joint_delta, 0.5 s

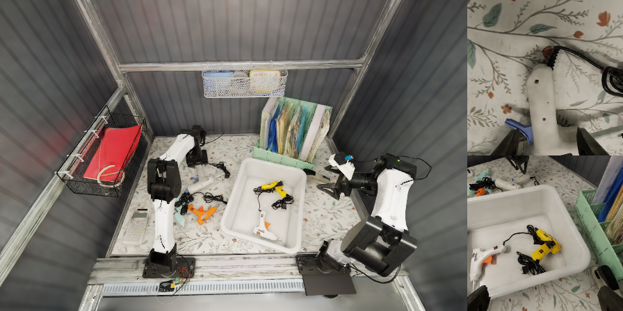R joints -37 74 73 -89 -58 -90, 240 -304 267, 49 69 -53, 82 -58 0, 93. L joints -11 129 114 -69 -3 -21, 457 220 80, 11 2 -99, 18 -98 0, 55. Camera -150 33 875, 64 0 -77, -2 -100 -2

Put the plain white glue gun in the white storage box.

L503524401615499481501
